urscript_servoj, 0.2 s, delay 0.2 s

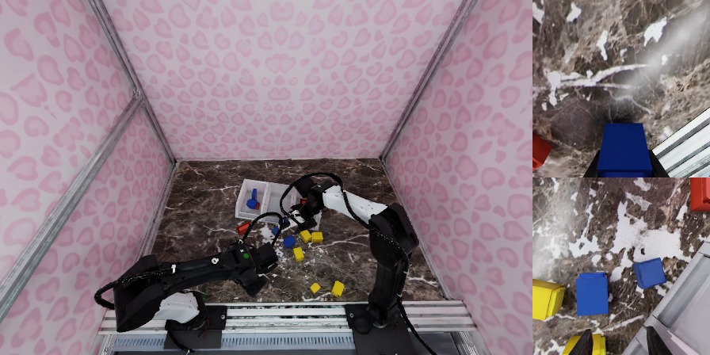R joints 32 110 83 -55 -24 -87, 294 -42 76, -12 42 -90, 87 48 11, 43. L joints -62 76 43 -53 3 -16, 91 117 43, -2 -7 -100, -71 -70 7, 31. Camera -116 58 889, 64 1 -77, -1 -100 -1
servoj([0.5550, 1.9156, 1.4479, -0.9545, -0.4269, -1.5223]) # right
rq_move(135) # right
servoj([-1.0821, 1.3272, 0.7458, -0.9286, 0.0477, -0.2777]) # left
rq_move(168) # left

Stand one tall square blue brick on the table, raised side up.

servoj([0.5599, 1.9461, 1.4164, -1.0039, -0.4245, -1.5290]) # right
rq_move(136) # right
servoj([-1.0850, 1.3424, 0.7418, -0.9279, -0.0057, -0.2879]) # left
rq_move(255) # left
